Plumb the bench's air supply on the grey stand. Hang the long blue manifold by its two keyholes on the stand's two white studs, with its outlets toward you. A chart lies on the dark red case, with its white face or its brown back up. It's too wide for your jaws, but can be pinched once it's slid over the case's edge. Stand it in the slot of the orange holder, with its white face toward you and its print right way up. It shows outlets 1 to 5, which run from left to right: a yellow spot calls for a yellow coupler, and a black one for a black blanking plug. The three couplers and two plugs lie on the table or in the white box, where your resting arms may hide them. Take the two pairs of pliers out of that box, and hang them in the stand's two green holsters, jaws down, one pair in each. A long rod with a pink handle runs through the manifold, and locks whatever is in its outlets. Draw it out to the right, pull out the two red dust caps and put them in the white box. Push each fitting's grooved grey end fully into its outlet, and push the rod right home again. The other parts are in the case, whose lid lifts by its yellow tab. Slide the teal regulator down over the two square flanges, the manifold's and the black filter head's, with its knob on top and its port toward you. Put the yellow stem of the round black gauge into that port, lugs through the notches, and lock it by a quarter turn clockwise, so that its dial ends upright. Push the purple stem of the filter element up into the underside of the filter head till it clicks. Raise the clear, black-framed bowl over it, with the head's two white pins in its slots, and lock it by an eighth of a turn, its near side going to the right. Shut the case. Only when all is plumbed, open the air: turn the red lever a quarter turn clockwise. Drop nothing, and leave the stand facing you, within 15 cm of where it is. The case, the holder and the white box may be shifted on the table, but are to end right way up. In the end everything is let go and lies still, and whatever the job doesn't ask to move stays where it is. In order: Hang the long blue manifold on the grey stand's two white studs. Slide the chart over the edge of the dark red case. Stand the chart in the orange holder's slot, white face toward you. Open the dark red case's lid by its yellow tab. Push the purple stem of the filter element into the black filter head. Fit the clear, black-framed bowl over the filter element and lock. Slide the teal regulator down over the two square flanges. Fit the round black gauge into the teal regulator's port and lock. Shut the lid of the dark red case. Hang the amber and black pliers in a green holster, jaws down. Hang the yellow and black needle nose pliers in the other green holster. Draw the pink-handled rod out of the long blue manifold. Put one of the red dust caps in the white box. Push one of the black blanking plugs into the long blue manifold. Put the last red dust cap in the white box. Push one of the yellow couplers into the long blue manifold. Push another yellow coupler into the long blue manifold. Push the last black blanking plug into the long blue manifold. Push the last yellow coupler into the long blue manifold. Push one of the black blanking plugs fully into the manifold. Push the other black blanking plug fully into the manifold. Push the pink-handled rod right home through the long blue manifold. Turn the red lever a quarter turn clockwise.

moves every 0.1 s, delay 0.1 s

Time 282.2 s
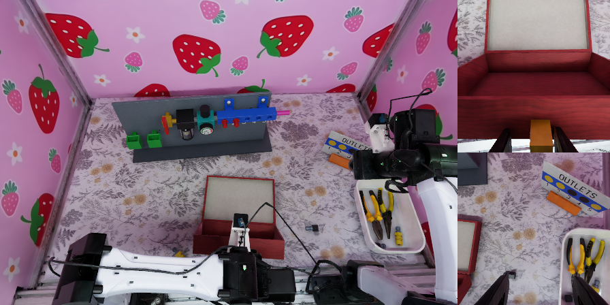C557 R587654344497587550600500506062 L506680295500585553600504494038

L504495501499500496500
L502495500500500497500
L502497499
L501499499
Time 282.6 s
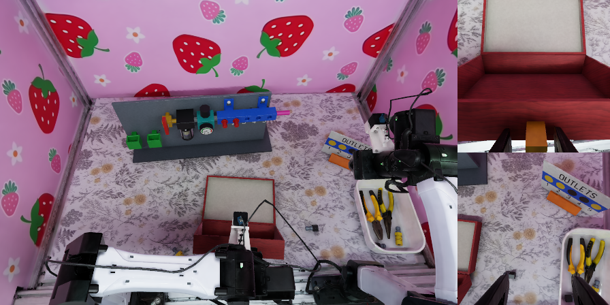C557 R587654344497587550600500506062 L507679296502585553600501494038

hold
hold
L500500499499501500495
L500500499500501500495
L500500499500500500494
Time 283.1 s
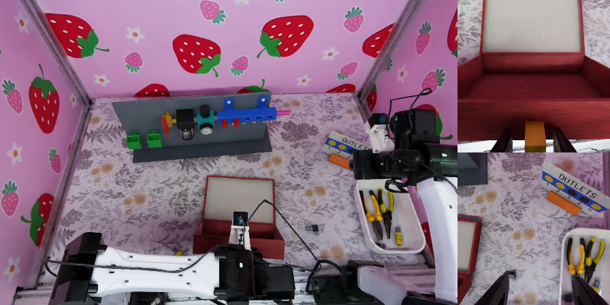C557 R587654344497587550600500506062 L507679296503585553600500494034

L500500499499500500494
L500500499499500500494
L500501499500500500494
L500501499500500500494
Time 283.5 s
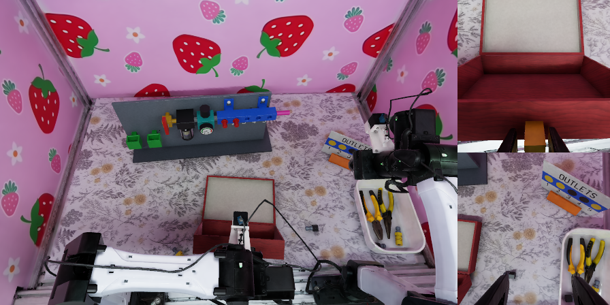C557 R587654344497587550600500506062 L507678296503585553600500494025

L500501499500500500494
L500500500500500500494
L500500500499500500494
L499501500500500500494
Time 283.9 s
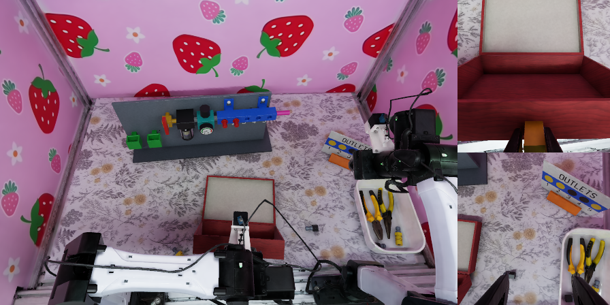C557 R587654344497587550600500506062 L507678296504585553600500494017

L499501499500500501494
L498501499500500501494
L498501500500500501495
L498501500500500501507
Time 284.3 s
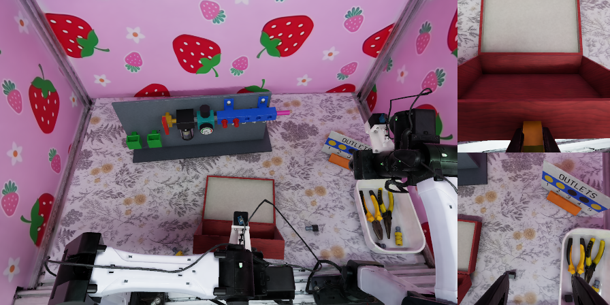C557 R587654344497587550600500506062 L507678296504585553600500494016

L498501500
L498500500
L498500500
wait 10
L499497504
L499494508502500501500
L500486518505500500500
L501477528508500500500
L502470541511500500500
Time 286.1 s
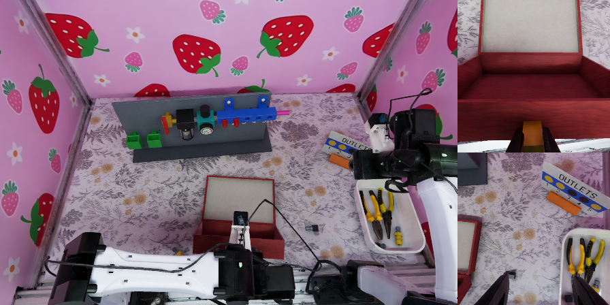C557 R587654344497587550600500506062 L507678296504585552600500494016

L503465551515500500500
L504466558517500499500
L505468562518500499500
L506472565519499499500
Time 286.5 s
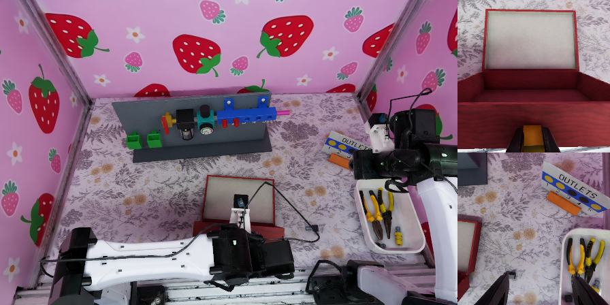C557 R587654344497587550600500506062 L507672305504584554600499493016

L506475567519499500500
L507481567517498500500
L507486567515498500500
L507492566513498501500
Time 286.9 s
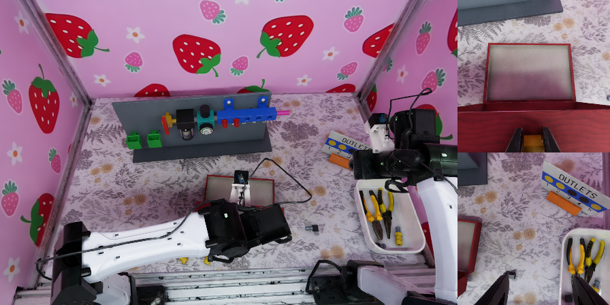C557 R587654344497587550600500506062 L508667322507578562600498491016

L507496566512498501500
L507502564510498501500
L507507562507498501500
L507512559505498501500
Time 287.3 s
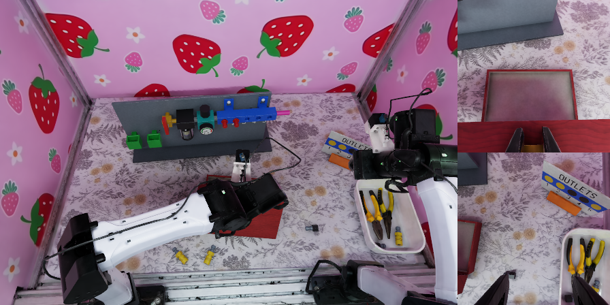C557 R587654344497587550600500506062 L509669338506575566600499492016

L506516557503498501500
L506521554501498501500
L506525552499499501500
L506530548497499501500
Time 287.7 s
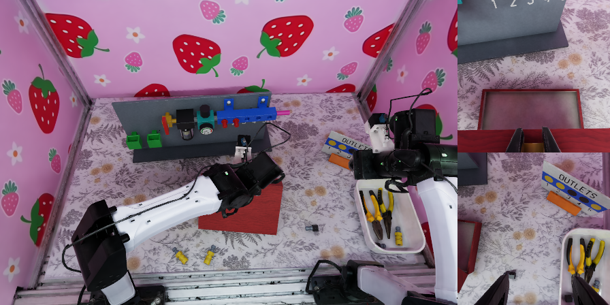C557 R587654344497587550600500506062 L510674350505576564600500492016

L505535546495499501500
L504539542494499501500
L504542537492499501500
L503542530491499501500
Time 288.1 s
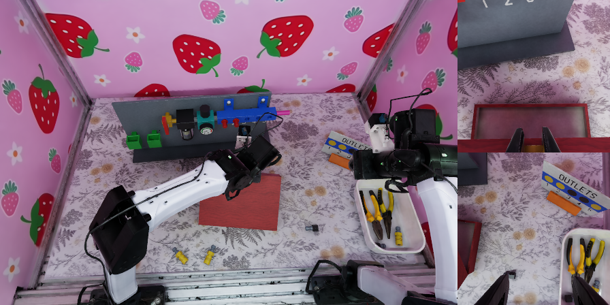C557 R587654344497587550600500506062 L511681361505580559600500492016

L502542525491499501500
L502535518493499501500
L502534515492499501500
L502534513492499501500
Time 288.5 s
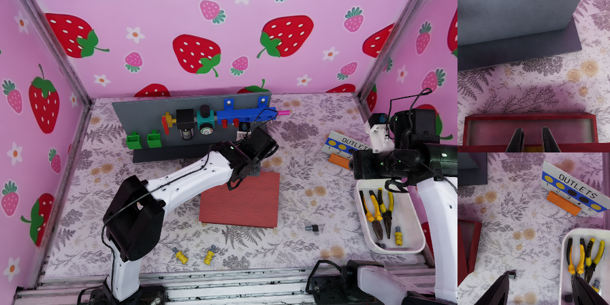C557 R587654344497587550600500506062 L512686365505584554600500492016

L501535513492499501500
L501535511492499502500
L501535510492499502500
L501535510492499502500
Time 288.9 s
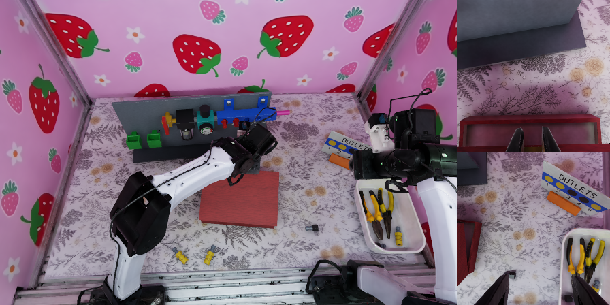C557 R587654344497587550600500506062 L512690367504587549600500492016

L500534509493499501500
L501531508494499501500
L501530507494499501500
L501531507494499501500
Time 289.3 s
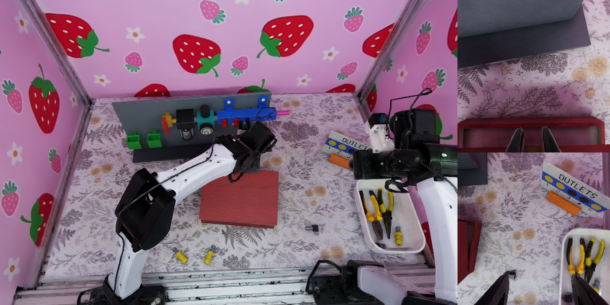C557 R587654344497587550600500506062 L512692369504588547600500492016

L501530506495499501500
L501528506496499501500
L501527505496499501500
L501527505496499501500
